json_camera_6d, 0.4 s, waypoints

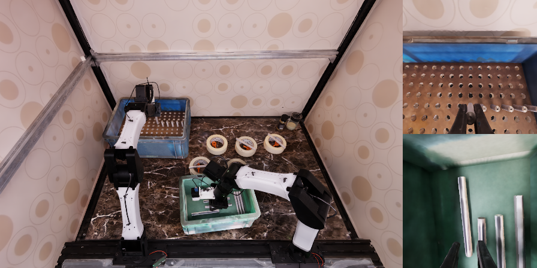R 44 308 827, -33 74 59, -3 -63 77, 19. L -242 -124 985, 1 -12 99, 100 1 -1, 11. Camera 886, 0 -64 -77
{"right": {"position": [0.044, 0.308, 0.827], "rotation": [-0.944, -0.233, -0.233, -0.035, -0.633, 0.773], "gripper": 0.019}, "left": {"position": [-0.242, -0.124, 0.985], "rotation": [0.005, -0.992, -0.123, 1.000, 0.006, -0.005], "gripper": 0.011}}

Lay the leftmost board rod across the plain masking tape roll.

{"right": {"position": [0.035, 0.229, 0.757], "rotation": [-0.846, -0.351, -0.401, -0.061, -0.684, 0.727], "gripper": 0.020}, "left": {"position": [-0.243, -0.107, 0.922], "rotation": [-0.083, -0.995, -0.055, 0.988, -0.075, -0.137], "gripper": 0.000}}
